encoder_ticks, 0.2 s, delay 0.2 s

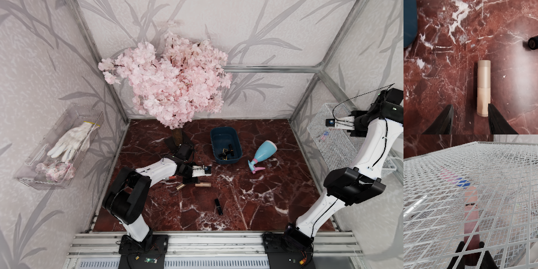R joints -36 116 142 -81 -4 -114, 382 -575 335, 51 -30 -81, 82 -10 56, 17. L joints -27 98 55 -27 24 60, 283 78 56, 10 -51 -86, -99 1 -12, 41. Camera -107 69 889, 63 -1 -78, -1 -100 1
1637,3364,3666,1131,2008,746,17,1738,3157,2678,1742,2321,2730,41

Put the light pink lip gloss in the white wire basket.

1641,3388,3711,1061,2015,732,0,1743,3163,2654,1762,2353,2749,41
